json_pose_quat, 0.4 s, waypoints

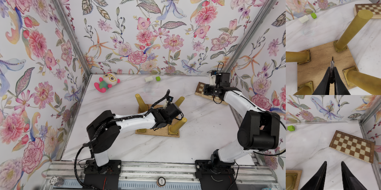R 434 -339 159, 69 -6 -72, -9 -100 0, 36. L 276 -50 129, 67 -23 -71, -38 -93 -5, 9. Camera -148 75 858, 61 1 -79, 0 -100 -1
{"right": {"position": [0.434, -0.339, 0.159], "rotation": [0.015, 0.927, -0.041, 0.372], "gripper": 0.036}, "left": {"position": [0.276, -0.050, 0.129], "rotation": [0.048, 0.906, -0.187, 0.377], "gripper": 0.009}}

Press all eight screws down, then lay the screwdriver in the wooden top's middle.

{"right": {"position": [0.435, -0.339, 0.159], "rotation": [0.009, 0.927, -0.039, 0.372], "gripper": 0.035}, "left": {"position": [0.290, -0.032, 0.133], "rotation": [0.057, 0.862, -0.086, 0.497], "gripper": 0.000}}
